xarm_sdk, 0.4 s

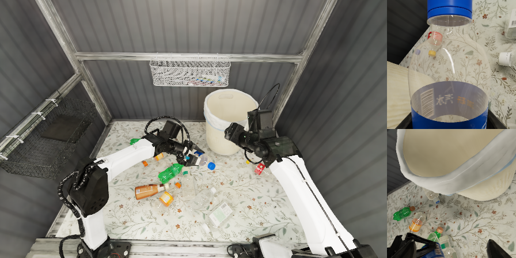R 360 -213 313, 73 23 -64, -17 -85 -50, 65. L 336 -72 182, -5 -85 -53, -69 42 -60, 56. Camera -62 -59 809, 68 2 -74, 2 -100 -1
right.set_servo_cartesian([360.2, -212.9, 313.3, -142.2, -35.3, -35.8])
right.set_gripper_position(602)
left.set_servo_cartesian([335.5, -72.1, 181.7, -131.7, -36.9, -155.3])
left.set_gripper_position(520)

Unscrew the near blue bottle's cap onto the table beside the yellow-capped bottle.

right.set_servo_cartesian([274.7, -180.2, 293.3, -120.8, -5.9, -58.2])
right.set_gripper_position(605)
left.set_servo_cartesian([332.0, -74.9, 205.6, -125.0, -35.4, -161.9])
left.set_gripper_position(144)
